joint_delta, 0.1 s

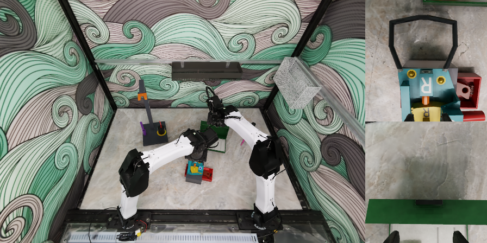R joints 25 119 108 -51 18 32, 482 -139 162, 55 -10 -83, -20 -98 -1, 52. L joints -54 111 97 -66 -9 -43, 260 -14 134, 25 -6 -97, -18 -98 1, 27. Camera -123 49 879, 64 1 -77, 0 -100 0

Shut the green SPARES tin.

R502503508496512500501 L501500498496496499501
